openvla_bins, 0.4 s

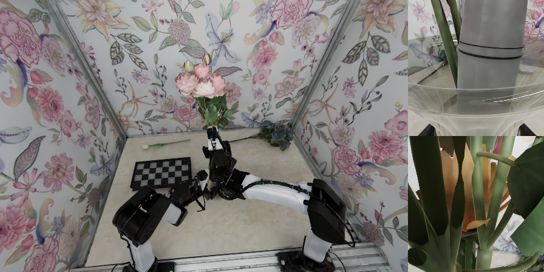R 54 -5 687, 5 -77 63, 97 -11 -21, 4. L 59 192 767, 83 -42 37, 55 59 -59, 70. Camera 832, -3 -69 -72

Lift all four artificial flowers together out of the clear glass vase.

129 128 129 128 128 129 0 128 128 128 128 128 127 150
